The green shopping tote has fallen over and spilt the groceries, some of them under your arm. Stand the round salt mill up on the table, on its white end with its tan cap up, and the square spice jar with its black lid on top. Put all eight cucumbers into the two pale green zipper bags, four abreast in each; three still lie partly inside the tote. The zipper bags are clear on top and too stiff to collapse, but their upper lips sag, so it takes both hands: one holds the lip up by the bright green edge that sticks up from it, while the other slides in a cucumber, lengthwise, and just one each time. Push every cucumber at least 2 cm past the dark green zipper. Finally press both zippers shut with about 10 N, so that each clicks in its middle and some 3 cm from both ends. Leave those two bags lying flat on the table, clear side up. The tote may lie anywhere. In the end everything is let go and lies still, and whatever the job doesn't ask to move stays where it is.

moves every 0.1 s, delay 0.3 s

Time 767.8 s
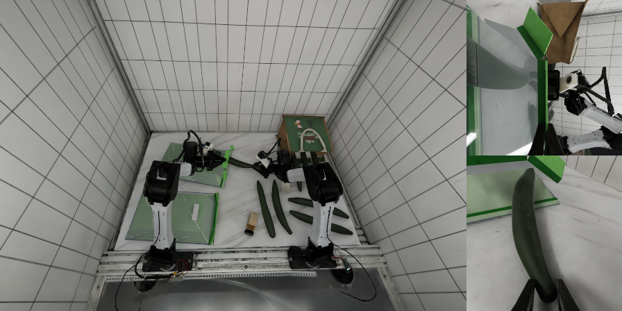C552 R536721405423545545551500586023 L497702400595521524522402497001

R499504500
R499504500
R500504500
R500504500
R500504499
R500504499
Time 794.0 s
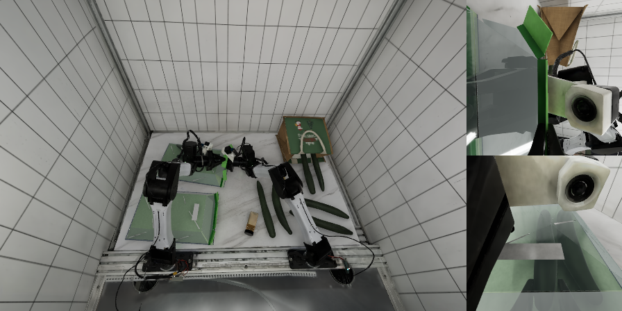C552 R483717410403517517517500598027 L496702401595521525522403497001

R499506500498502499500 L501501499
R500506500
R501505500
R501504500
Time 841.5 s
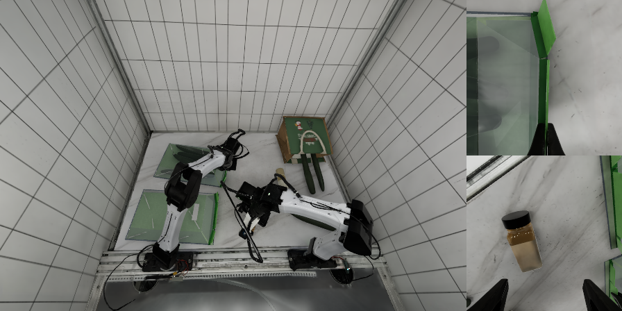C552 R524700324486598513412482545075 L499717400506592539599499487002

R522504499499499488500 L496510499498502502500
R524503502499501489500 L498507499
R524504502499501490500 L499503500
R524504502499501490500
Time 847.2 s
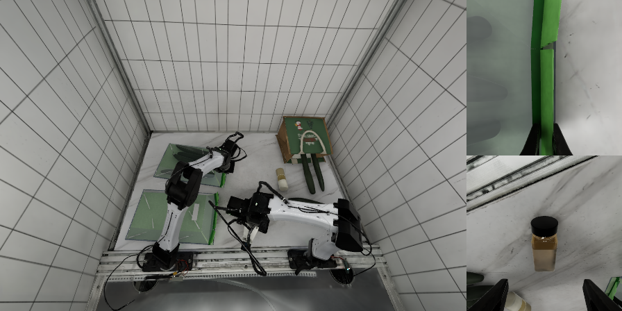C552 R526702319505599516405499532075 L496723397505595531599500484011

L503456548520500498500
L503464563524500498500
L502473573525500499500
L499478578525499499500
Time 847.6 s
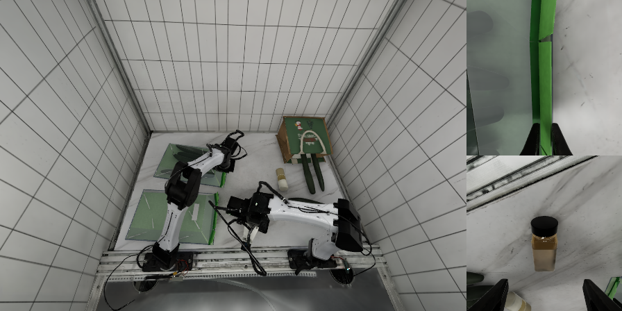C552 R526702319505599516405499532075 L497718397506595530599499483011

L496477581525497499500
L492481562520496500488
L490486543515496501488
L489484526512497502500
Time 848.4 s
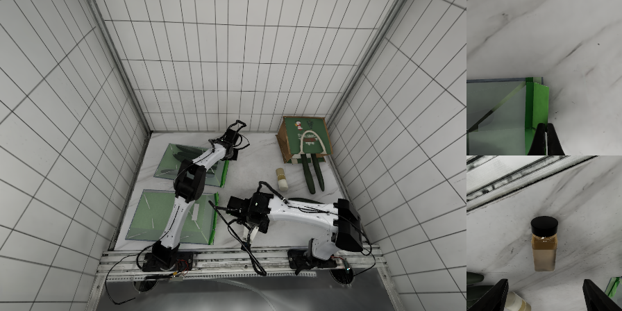C552 R526702319505599516405499532075 L503719420512588547598497481002

L489484525512496502499
L489484525511496501499
L489484524511496501499
L490484521510496500499
L491485517508496500499
L494486511506497500499
L496487505504498500499
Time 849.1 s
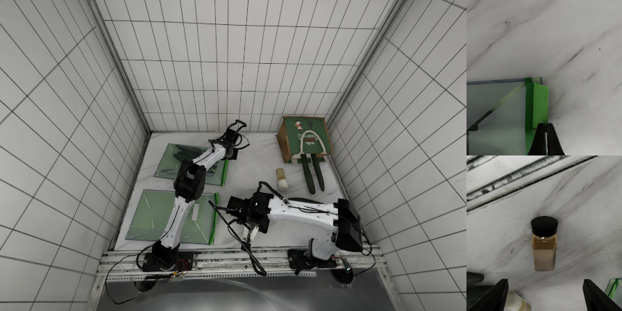C552 R526702319505599516405499532075 L502719422511586550598499480001

L498488502
L499489500
L499489499
L500489499
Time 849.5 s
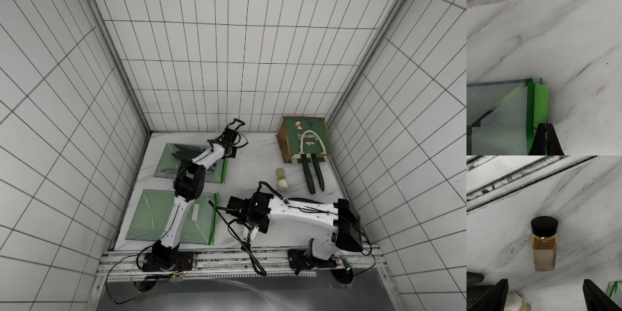C552 R526702319505599516405499532075 L500718426510583554599500483001

L500489499
L502489498502498499499
L503487497503497499499
L507488491503498499499
L510489485503498499499
L513493481
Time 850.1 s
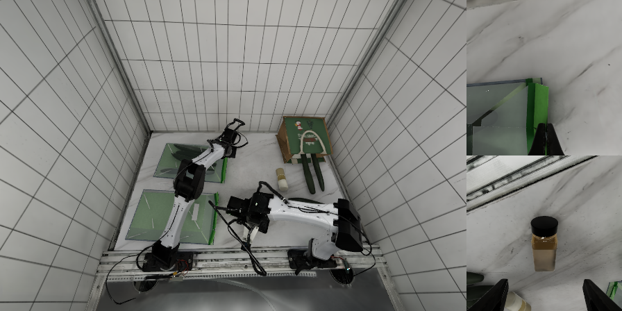C552 R526702319505599516405499532075 L500718426509583555599500483001

L518504476498503498500
L521520475493506498500
L523533473489508499500
L500500500500500500500
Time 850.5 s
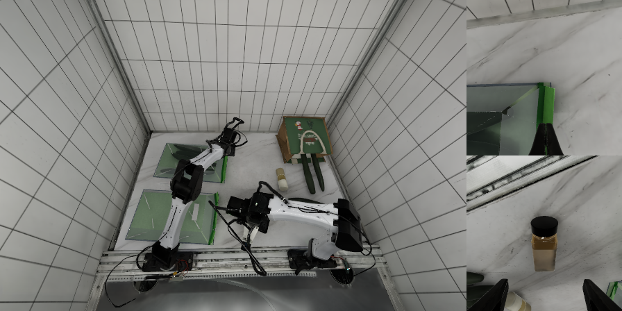C552 R526702319505599516405499532075 L497711426504578563599503490000

L500500500
L504502497
L510506492496504498500
L515512487493506498500
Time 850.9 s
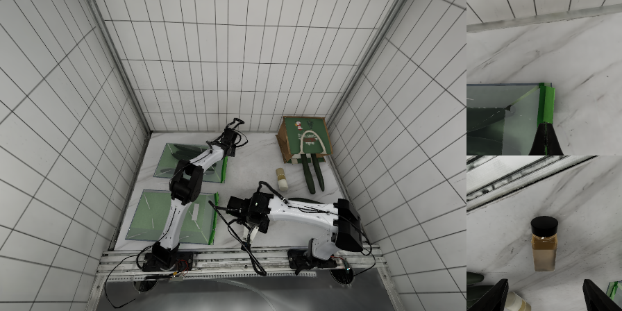C552 R526702319505599516405499532075 L497710426502576565600505492000

L516516485492506498500
L516516485492506498500
L517516485492506498500
L516522487491507498500
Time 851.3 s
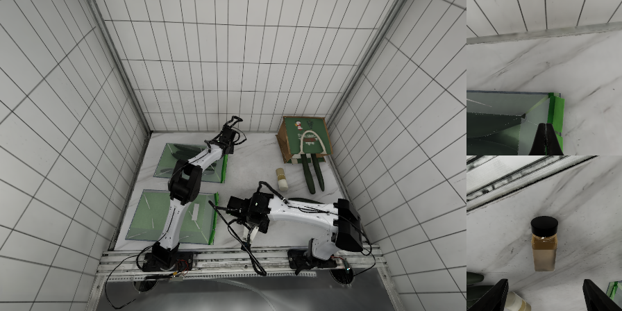C552 R526702319505599516405499532075 L494707429499572569600506496000

L515526491492506497500
L515533496492506497500
L514542500492506496500
L514551503491506496500
L513558504490506497500
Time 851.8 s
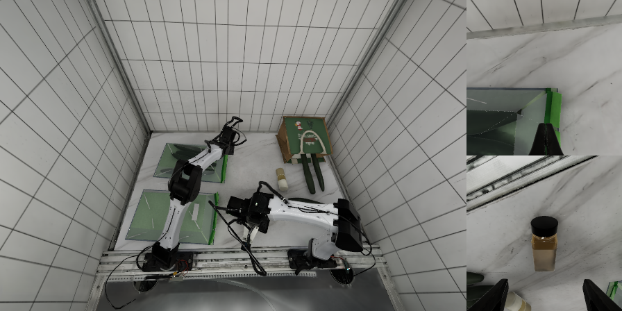C552 R526702319505599516405499532075 L495708427502575567600504493000

L511554504491505497500
L508547503493504497500
L505536502495503498500
L505530501497503498500
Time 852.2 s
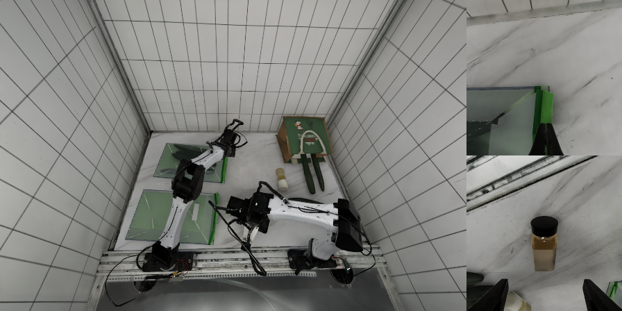C552 R526702319505599516405499532075 L498717428506578562599501489000

L505527500497502499500
L504527499496502499500
L501534493493503501500
L500540488491503502500
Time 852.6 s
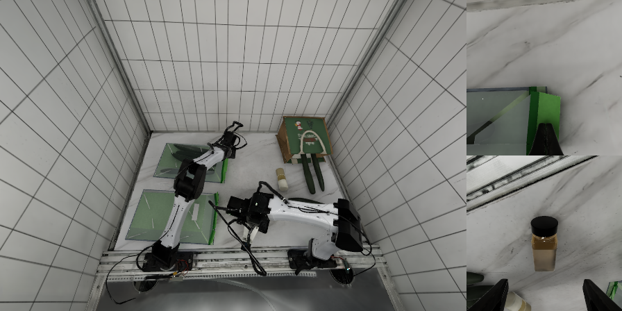C552 R526702319505599516405499532075 L499721429508579561599499489000

L497550481487503503500
L494559473483503505500
L491568466480504506500
L489574461477504507500
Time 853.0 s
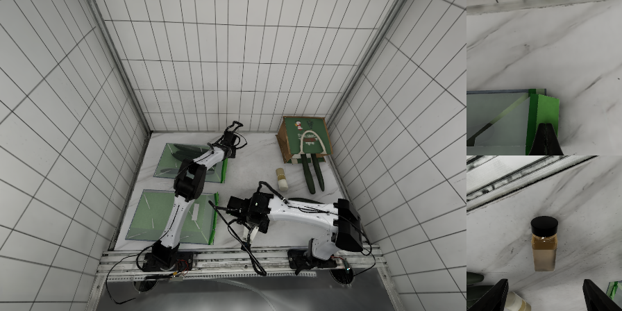C552 R526702319505599516405499532075 L499721429508578562599499488000

L485582455474503509500
L481588450472503511500
L478597443468503512500
L475606436465503514500
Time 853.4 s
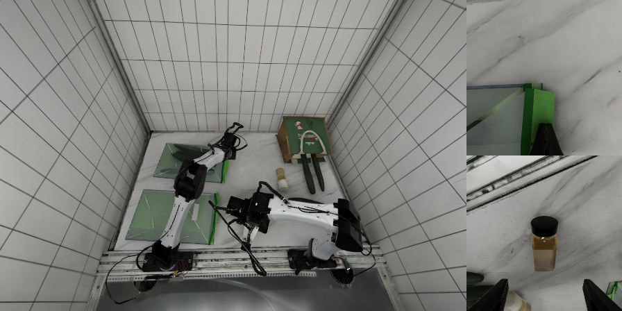C552 R526702319505599516405499532075 L500723428509580560599498487000

L473609433463503515500
L472612431462504515500
L472612431462504515500
L472612431462503515500
L472612431462503515500
L472612431462503515500
L472612431462503515500
L472612431462503515500
L472612431462503515500
L472612431462503515500
L472612431462503515500
L472612431462503515500
L472612431463503515500
L472612431463503515500
L485554469483500510500
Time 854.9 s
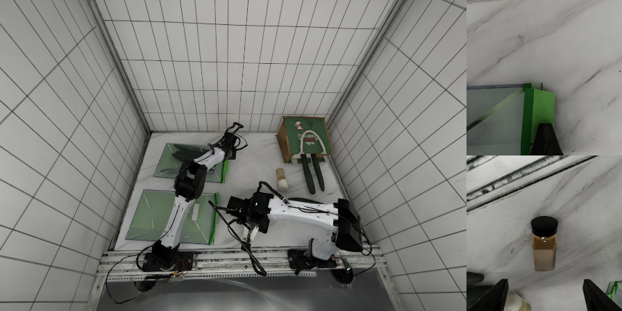C552 R526702319505599516405499532075 L500723428509580559599498487000

L497497506504497505500
L496491505503497505500
L493487502501497506500
L491479507503496505500
L490472512505496504500
L490476517507496501500
L491483519507497500500
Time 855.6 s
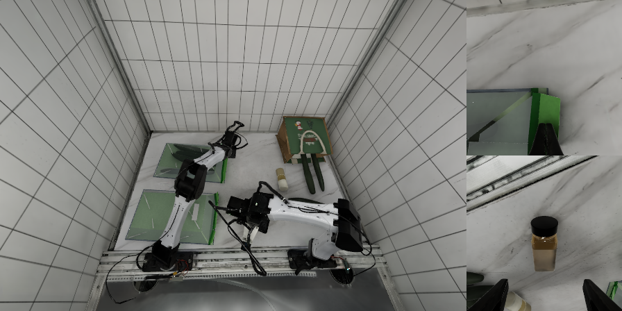C552 R526702319505599516405499532075 L499720429504578562599503490000

L493495512504499499500
L497499507501500499500
L501502503
L503502502
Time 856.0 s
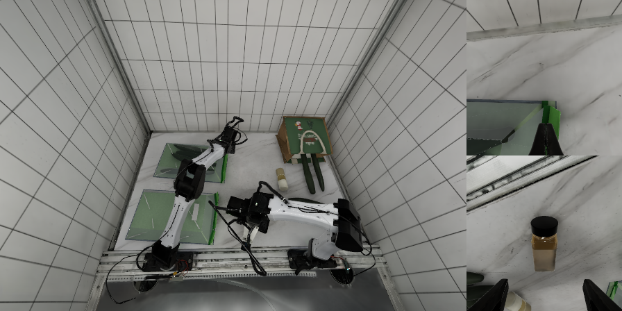C552 R526702319505599516405499532075 L496713434500575567600505494000

L503504501
L503504501
L503503501
L503504501
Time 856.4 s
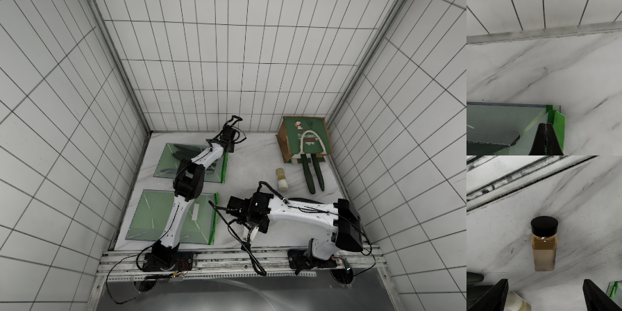C552 R526702319505599516405499532075 L495713435500574568600504495000

L503506500
L502508499
L501509498
L501509499
L500508499
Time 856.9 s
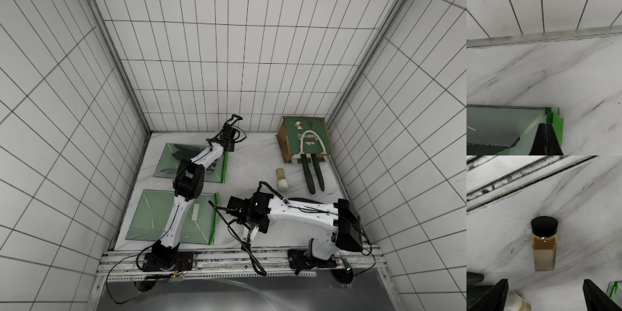C552 R526702319505599516405499532075 L496711435501573568600504495000

L500508499
L500507499
L499505499
L499503499
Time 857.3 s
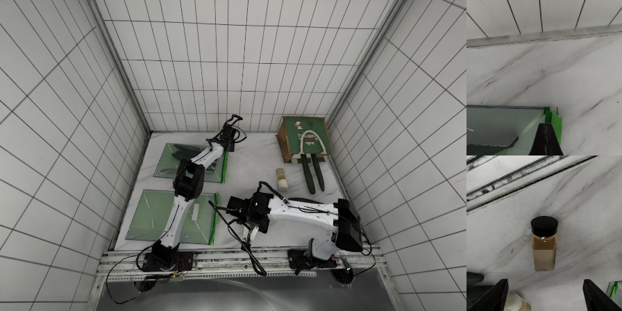C552 R526702319505599516405499532075 L496712435502573568600503494000

hold
hold
L500506498499501500500
L500512497498501499500
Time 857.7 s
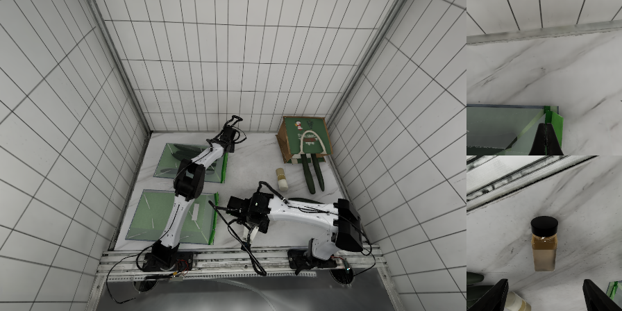C552 R526702319505599516405499532075 L496713435501574567600504494000

L500522495497502498500
L499531493495502498500
L498532494495502498500
L499528498497501498500
L499520500
L499518499
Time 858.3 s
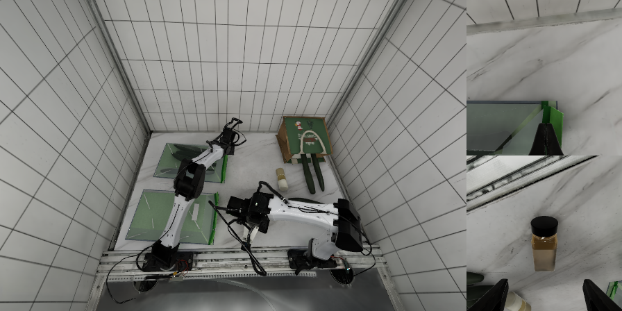C552 R526702319505599516405499532075 L496719433503576564600502492000

L497519498
L496520496
L495526491494500501500
L493532487492500502500
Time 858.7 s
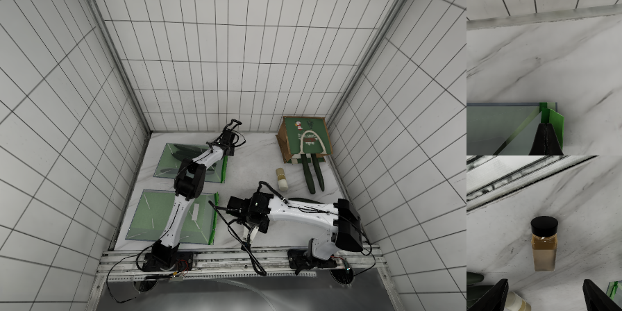C552 R526702319505599516405499532075 L497720434505576565600501491000

L490542479488500503500
L487552472484500505500
L485562465480500506500
L482572458476500508500
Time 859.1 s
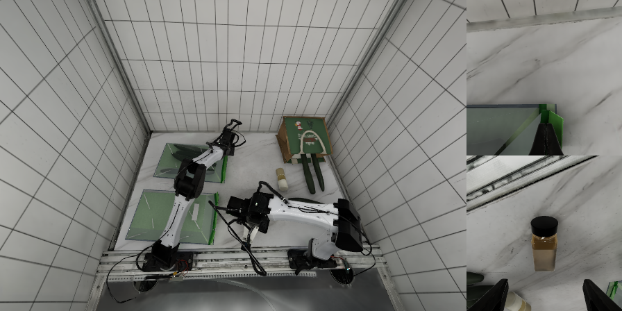C552 R526702319505599516405499532075 L497720434505575566600501491000

L480581452473500509500
L477590446469500510500
L475599439465500511500
L472609432462499512500
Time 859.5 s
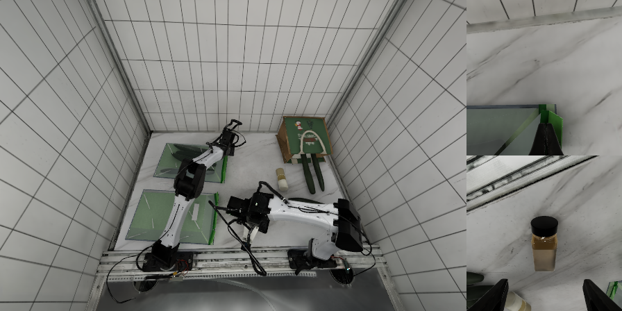C552 R526702319505599516405499532075 L497720434505575566599502490000

L471612429460499512500
L470616427459499513500
L470615427459499513500
L470614427460498512500
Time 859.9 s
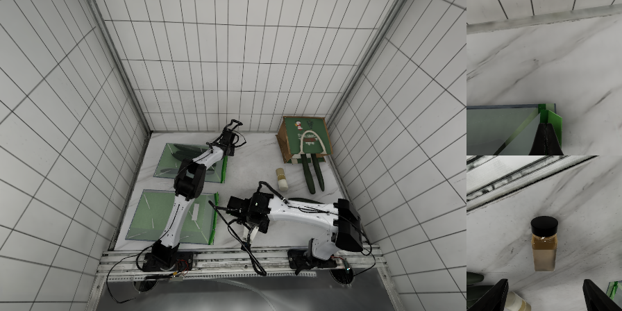C552 R526702319505599516405499532075 L497720434506575566599502489000

L470614428460498512500
L470613428461498512500
L470612429461498512500
L470613428460498512500
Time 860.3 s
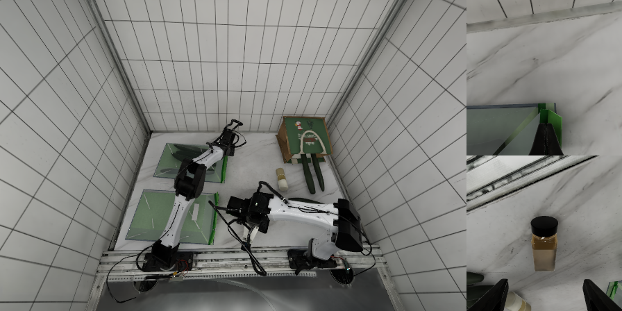C552 R526702319505599516405499532075 L497720434505575565599503488000

L470612429461498512500
L470613428461498512500
L470614428460498512500
L470612429461498511500
L470612429461498512500
L470613428461498512500
L470612429461498511500
L485556465481499506500
L500500500500500500500
L499500499498499505500
L497501496495497511500
L496499496494496514500
L494496494495496515500
L496499491495497512500
L495503490496498509500
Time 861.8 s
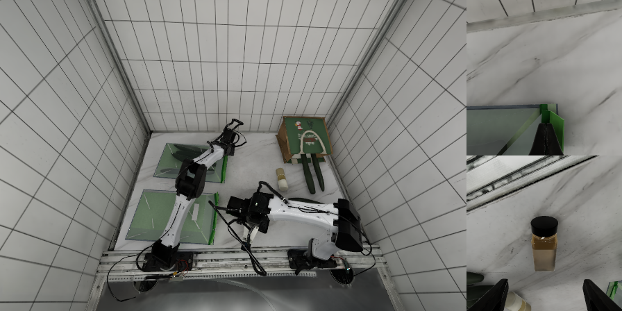C552 R526702319505599516405499532075 L496720435502577564599506489000

L495509492497499507500
L495512494498499505500
L497517495499499504500
L498523496498499503500
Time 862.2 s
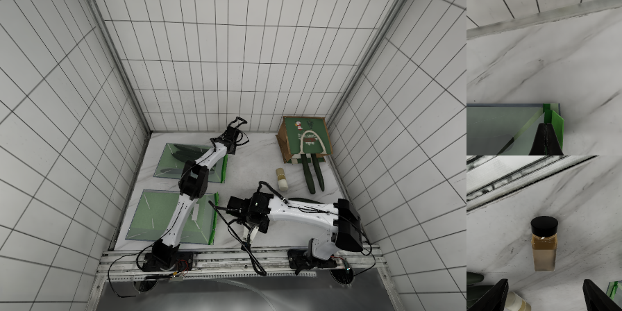C552 R526702319505599516405499532075 L496718434494579562599514491000

L499521497499499503500
L500517498
L499513498
L498513496
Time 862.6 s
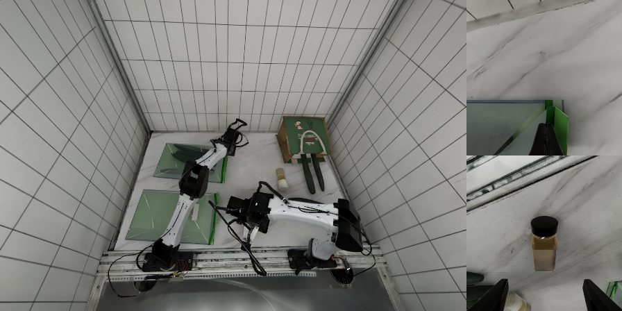C552 R526702319505599516405499532075 L495722434493580560598516491000

L497519491496500503500
L496525486493500504500
L493536479489500505500
L492545472485501506500
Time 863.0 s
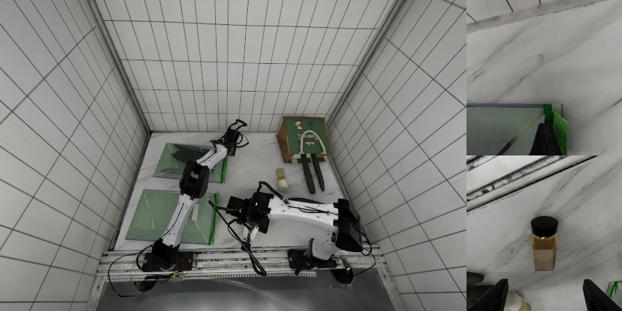C552 R526702319505599516405499532075 L496722435493578562598516492000

L490554466481501507500
L488565459477501508500
L486574453474502509500
L483584447470502510500
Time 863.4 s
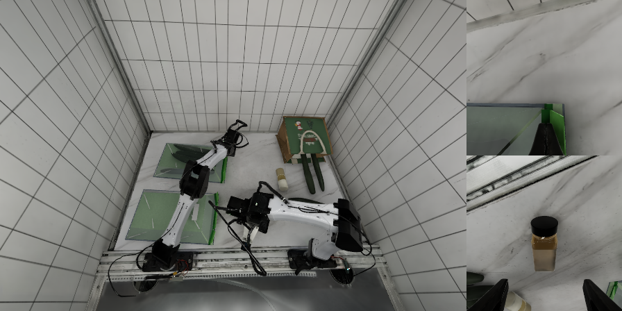C552 R526702319505599516405499532075 L495723434492578562598517492000

L482588444469502511500
L482591441467502511500
L482591441467502511500
L482591441467502511500
L482591441467502511500
L482591441467502511500
L482591442467502511500
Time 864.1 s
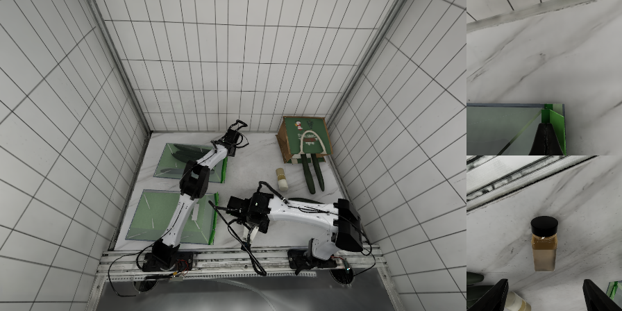C552 R526702319505599516405499532075 L495723434492578562598517492000

L482591441468502511500
L482591441468502511500
L482591441468502511500
L482591441468502511500
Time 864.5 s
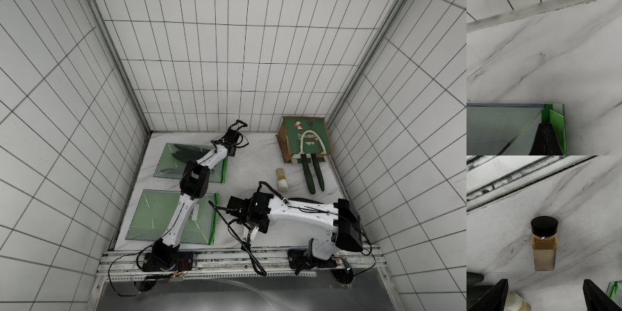C552 R526702319505599516405499532075 L495723434491578562598517491000

L481591441468502511500
L481591442468502511500
L481591441468502511500
L495546472484501503500
L509500502501500495500
L510488500501501488500
L511477497501502482500
L510469495502502480500
L507462494502502480500
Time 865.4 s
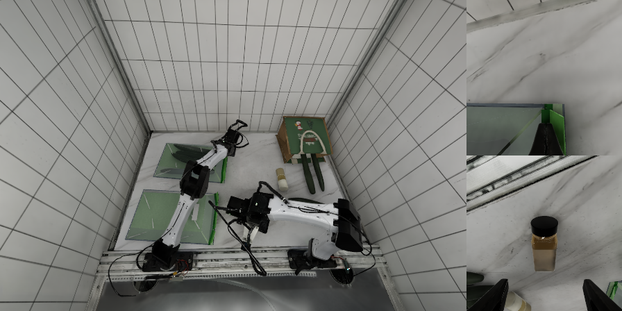C552 R526702319505599516405499532075 L495723435492578562598517492000

L501465483501499487500
L496468472500497493500
L493473449495496496500
L494476434493497497500
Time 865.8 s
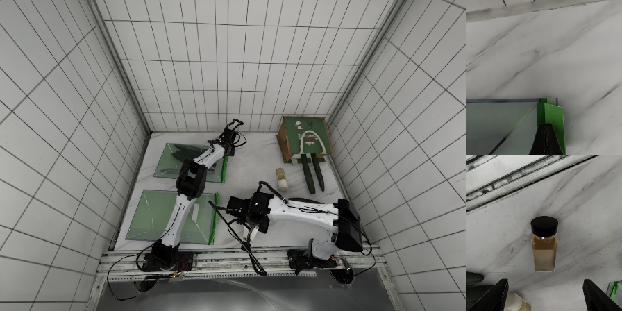C552 R526702319505599516405499532075 L496721432503580560599504490000

L496477424491497497500
L498479420490498498500
L499480424491499497500
L498483427493499497500
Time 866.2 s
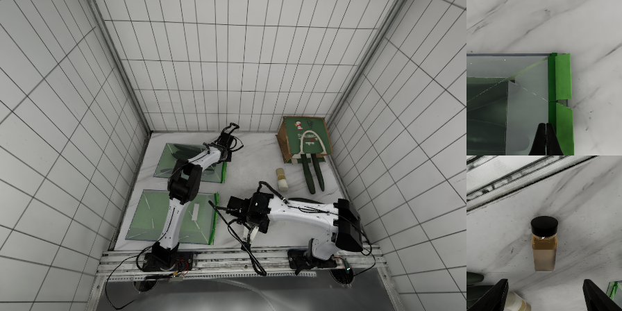C552 R526702319505599516405499532075 L492720416502586551600502492000

L497494448495499499500
L497505467498500500500
L499505486
L498502492
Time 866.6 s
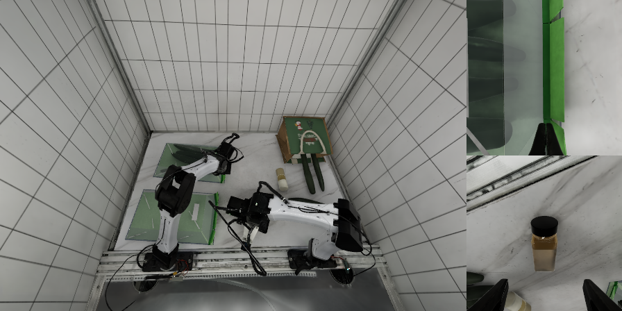C552 R526702319505599516405499532075 L492717392503591542600501491000

L501493498502499498500
L502491499503499498500
L501492497
L501492497
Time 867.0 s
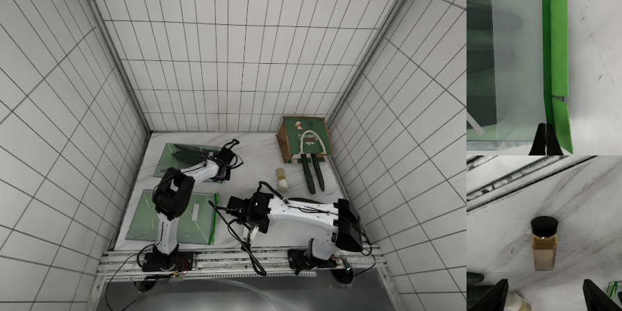C552 R526702319505599516405499532075 L491720387502592539600502490000

L501492497
L501491499
L501492500
L500497500
